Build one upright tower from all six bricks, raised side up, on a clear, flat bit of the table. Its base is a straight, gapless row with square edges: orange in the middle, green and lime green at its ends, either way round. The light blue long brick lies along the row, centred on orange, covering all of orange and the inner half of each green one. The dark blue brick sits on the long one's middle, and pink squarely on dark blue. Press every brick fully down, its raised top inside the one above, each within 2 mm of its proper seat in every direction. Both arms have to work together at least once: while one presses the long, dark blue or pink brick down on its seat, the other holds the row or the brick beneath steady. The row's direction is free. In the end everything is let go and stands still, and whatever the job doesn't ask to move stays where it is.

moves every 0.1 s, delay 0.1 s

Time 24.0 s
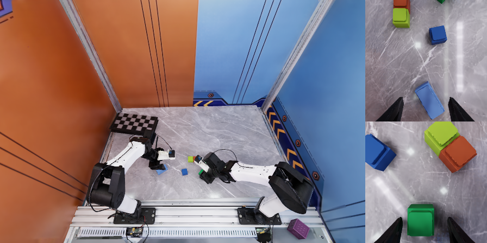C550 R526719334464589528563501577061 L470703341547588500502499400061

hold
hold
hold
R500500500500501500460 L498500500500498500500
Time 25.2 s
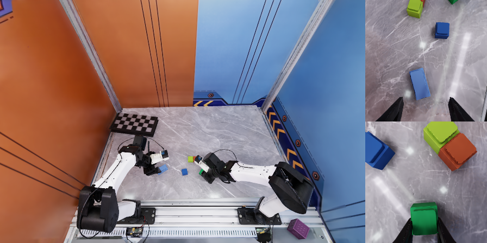C550 R526719333466590528564500577031 L463699335547587514531498405061

R500462505501497502490 L483510499498477503500
R505465512501490502490 L493524505498484503500
R511475517501484501490 L499532512500489503500
R517490521499477500490 L503530517502493504500
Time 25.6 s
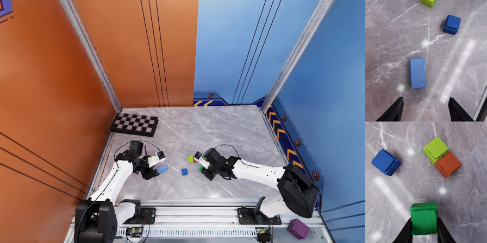C550 R527710338464589528561500579031 L459704332543588519550494414061

R517497520499471500490 L505525519503496503500
R514501520499467501490 L503513519505497503500
R512502519499465501490 L500506517505497503500
R511501518499464502490 L499503513504497503500
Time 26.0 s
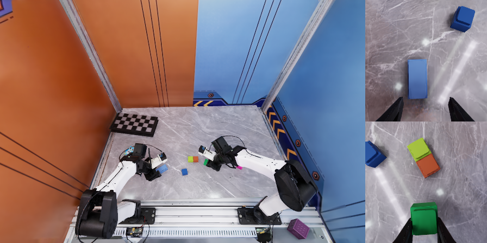C550 R533710346461590520545500589031 L461710334543588520552494415061

R511499518500464503490 L499503510503498503500
R510501515499466503490 L498503508502498503500
R507503512499468503490 L498504506502499504500
R497507503498475503490 L498503505501499503500
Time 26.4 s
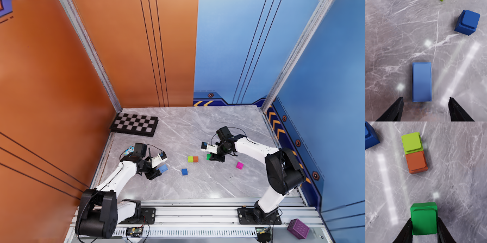C550 R537711355457590508518500598031 L461710335542588522553496415061

R491509497498482504490 L499502503
R488509493497488504490 L499501502
R489505494498492504490
R487503495498494504490
